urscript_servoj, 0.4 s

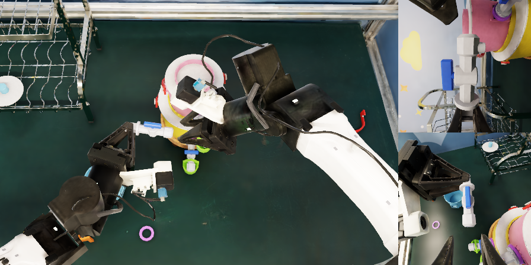R joints 30 92 81 -43 -41 -35, 295 -13 246, 7 79 -61, 98 -16 -9, 34. L joints -46 69 23 41 -27 89, 305 96 226, 94 -32 -7, -6 4 -100, 13. Camera -4 4 866, 43 -6 -90, -3 -100 5
servoj([0.5223, 1.6018, 1.4157, -0.7463, -0.7175, -0.6118]) # right
rq_move(163) # right
servoj([-0.8111, 1.1997, 0.4061, 0.7206, -0.4757, 1.5497]) # left
rq_move(219) # left

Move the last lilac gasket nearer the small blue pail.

servoj([0.5440, 1.6128, 1.4030, -0.6999, -0.6998, -0.6078]) # right
servoj([-0.8111, 1.1997, 0.4059, 0.7216, -0.4690, 1.5497]) # left
rq_move(255) # left
